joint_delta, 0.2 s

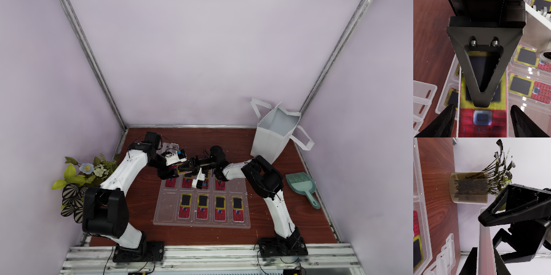R joints 39 129 72 56 -63 -91, 315 140 150, -20 98 -2, -1 2 100, 12. L joints -8 89 71 -56 31 65, 308 166 160, 14 -55 -82, -98 -21 -3, 66. Camera -127 56 903, 65 -5 -76, -4 -100 3

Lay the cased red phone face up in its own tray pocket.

R500500500499500500488 L500500500500500500501
